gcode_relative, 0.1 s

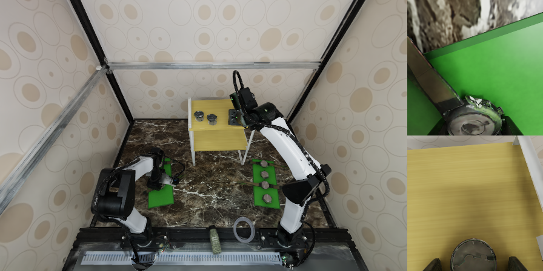R 429 -107 348, 73 -1 -68, -1 -100 1, 58. L 245 285 21, -1 1 -100, -99 15 1, 47. Camera -119 53 876, 64 0 -77, 0 -100 1

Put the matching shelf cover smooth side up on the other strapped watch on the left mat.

T1 G91 G1 X0.0 Y0.0 Z0.0 A0.0 B0.0 C0.2 S52.7
T2 G91 G1 X0.0 Y0.0 Z0.0 A0.0 B0.0 C0.0 S43.5
